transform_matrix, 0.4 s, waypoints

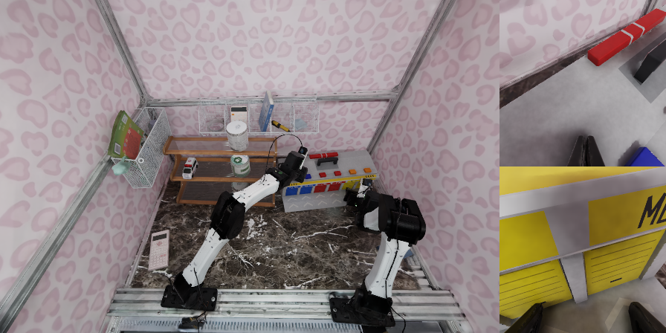R 499 -409 28, 93 -11 -35, -14 -99 -6, 72. L 529 -122 151, 72 -42 -55, -51 -86 -1, 0. Camera -133 25 898, 66 9 -74, 8 -100 -5
right matrix: 0.344 -0.136 0.929 0.499 -0.106 -0.989 -0.106 -0.409 0.933 -0.062 -0.355 0.028; gripper: 0.072
left matrix: 0.473 -0.506 0.721 0.529 -0.288 -0.862 -0.417 -0.122 0.833 -0.010 -0.554 0.151; gripper: 0.000

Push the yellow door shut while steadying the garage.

right matrix: 0.361 -0.032 0.932 0.488 -0.059 -0.998 -0.012 -0.399 0.931 -0.051 -0.362 0.033
left matrix: 0.490 -0.507 0.710 0.518 -0.294 -0.862 -0.413 -0.124 0.821 -0.006 -0.571 0.172
